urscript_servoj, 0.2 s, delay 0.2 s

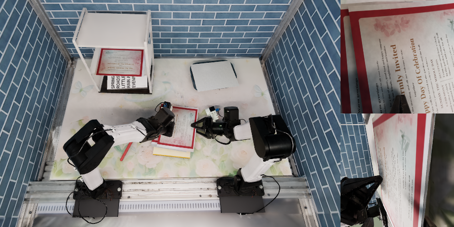R joints 7 100 27 22 -61 43, 273 -129 49, 21 90 -39, -9 -37 -92, 52. L joints -49 102 53 -6 -7 -29, 287 0 46, 45 -36 -82, -36 -91 20, 0. Camera -123 17 963, 46 -3 -89, -2 -100 2
servoj([0.1196, 1.7520, 0.4651, 0.3810, -1.0607, 0.7447]) # right
rq_move(112) # right
servoj([-0.8627, 1.7771, 0.9247, -0.1109, -0.1151, -0.5145]) # left
rq_move(255) # left

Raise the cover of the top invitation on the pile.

servoj([-0.8709, 1.8185, 0.8759, -0.0452, -0.1260, -0.5064]) # left
